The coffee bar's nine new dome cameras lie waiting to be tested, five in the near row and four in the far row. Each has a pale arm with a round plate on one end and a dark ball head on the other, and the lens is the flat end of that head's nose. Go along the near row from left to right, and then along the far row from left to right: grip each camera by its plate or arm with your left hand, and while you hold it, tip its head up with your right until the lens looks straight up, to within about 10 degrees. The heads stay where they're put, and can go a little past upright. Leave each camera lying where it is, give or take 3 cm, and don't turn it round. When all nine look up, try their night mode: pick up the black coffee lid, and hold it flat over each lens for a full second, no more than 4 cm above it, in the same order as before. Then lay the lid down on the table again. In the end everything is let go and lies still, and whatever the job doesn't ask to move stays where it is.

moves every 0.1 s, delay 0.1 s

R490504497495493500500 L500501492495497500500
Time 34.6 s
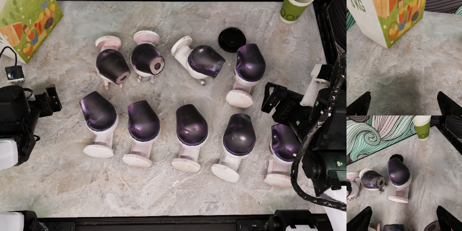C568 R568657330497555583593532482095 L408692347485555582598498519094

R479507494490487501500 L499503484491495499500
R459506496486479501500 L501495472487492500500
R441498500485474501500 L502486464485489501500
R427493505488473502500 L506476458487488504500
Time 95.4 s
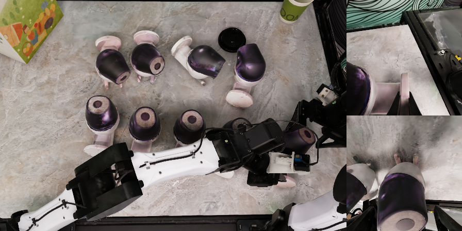C568 R583678308466592479591526467086 L574689285576560476475493404012

R494503498503491507500
R494503498501496506500
R495503498500497506500
R496504500500500504462
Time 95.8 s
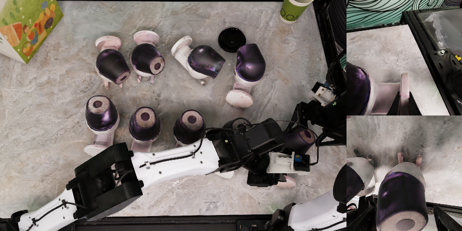C568 R583678308466592479593529477086 L574689285576560476475494404012

R498504501501502502462
R501505502502514492480
R504504502504525481482
R500503500505538469482
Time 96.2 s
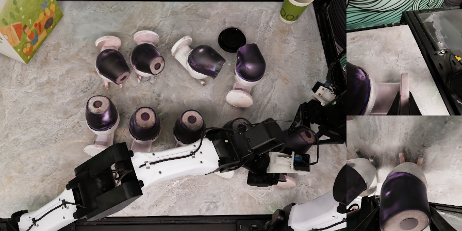C568 R583678308467592481592527472068 L574689285576560476475493403012

R498502499504546461482
R494504498501537468490
R491505498498526478490
R495505498498516489490
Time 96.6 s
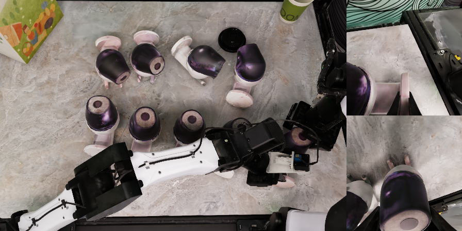C568 R580677307496599490584497446068 L574689285576560476475493403012

R498505498499510495490
R499506497500507499490
R499506497500504500490
R499505497 L502500499
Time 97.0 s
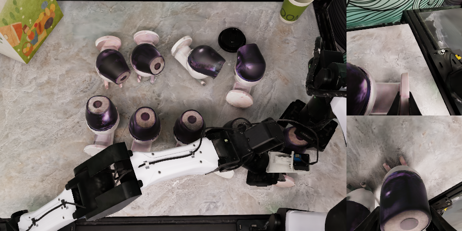C568 R579677308503599489577491437068 L574689285576561476475493403012

R499506497
R499505498
R499505498
R499505498
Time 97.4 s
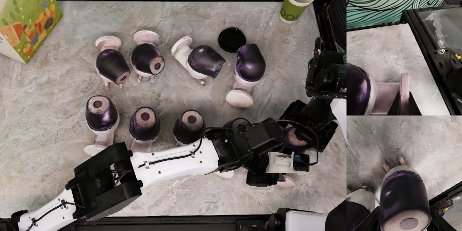C568 R579677308503599490576491436068 L574689285576561476475494403012

R499505498
R499505498
R499505498
R499505498
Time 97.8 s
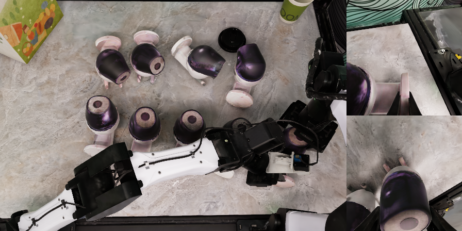C568 R579677308503599490576491436068 L574689285576561476475494403012

R501500499499501496490
R503495500500502491490
R500497500499501490490
R497499501499499490490
R498498501499499494490
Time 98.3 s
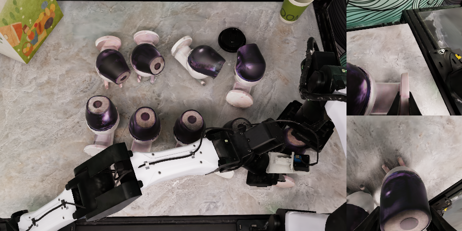C568 R579677307510599490576486436068 L574689285576561476475494403012

R499498501500500497490
R500498501
R500498501
R500498501
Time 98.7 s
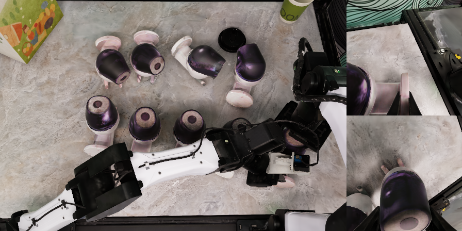C568 R578677307514599489576483437068 L574689285576561476475494403012

R500498501
R500498502
R499498502
R499498502
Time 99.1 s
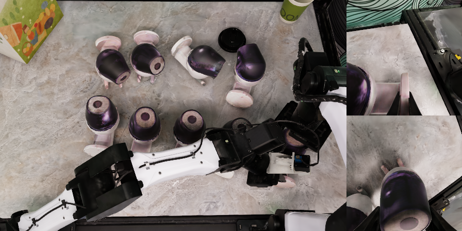C568 R578677307514598489575483436068 L574689285576561476475494403012

R499498501
R499498501
R499498502
R499498502
R499498501
hold
R499498501
hold
R500499500500500500528 L500500500
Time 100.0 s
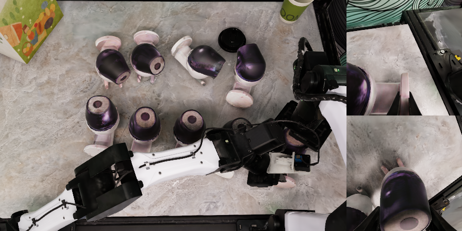C568 R578677307514598489575482436068 L574689285576561476475493403012

R500501498500500500528 L499501499
R500502498500500500520
R501504496
R502504496
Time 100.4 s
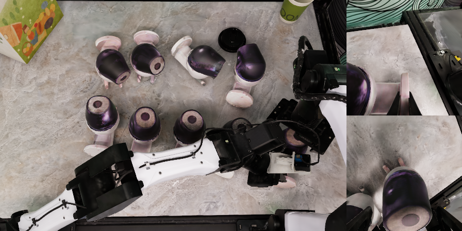C568 R578677308514599490575483436094 L574689285576560476475493403012

R502504496
R502504496 L497492500501500500537
R502504496 L496483500501500500537
R502504496 L492468499501500500526
R502503497 L489452499
R502502497 L481432503503500497500
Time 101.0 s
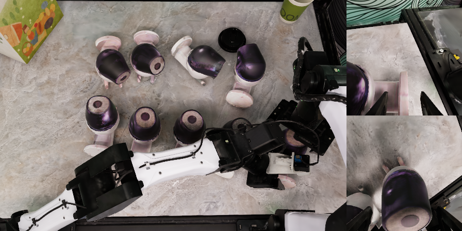C568 R578677307513598489575483436094 L573690284574562475475491404047

R502501498499500500500 L476412508505500494500
R500494496498500500500 L465400517509498489500
R498488494496500500500 L454403527512495487500
R490474500498499501500 L439425532512494491500
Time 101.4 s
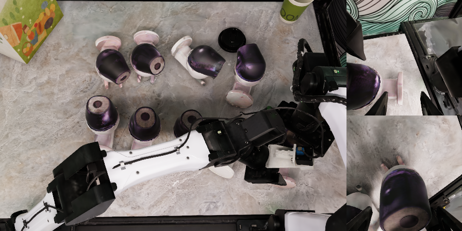C568 R578677306513598488575482436094 L567669286577559477475495403047

R484462508502499502500 L434443535511495495500
R469457521514490505500 L432459538510496498500
R459459528524483508500 L430467540509496500500
R449467528527478509500 L428473541508497501500
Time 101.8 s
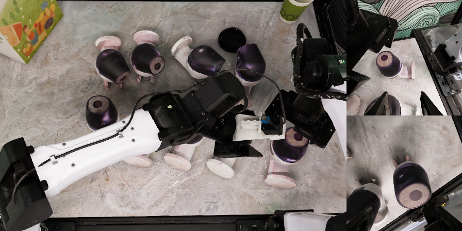C568 R572666310512599497579489440094 L548652298582555488482504402047

R444470531529477510500 L428475541508498501500
R439478536527477509500 L429476541508498501500
R436484540525478508500 L429479540507499501500
R433490542523478507495 L430489541505499503500
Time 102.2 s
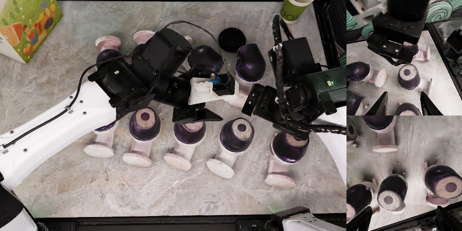C568 R554658316501597524592509461094 L526645316583556497490510401047

R432494542522479506495 L432497543504499504500
R431498542521479506495 L434498544504499504500
R430501542520479505500 L437498545505500503500
R429502542521479504500 L438506546503500504500
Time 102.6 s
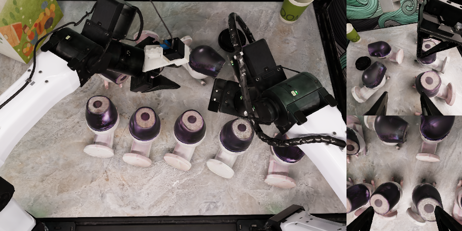C568 R533657324486591539597520487088 L504645335581558505497513401047

R427501543522479504500 L438512545502499505500
R427501543522479504500 L438517544501498505500
R427501543523479504500 L440519543500498505500
R426501542523478505494 L441524544499497505500
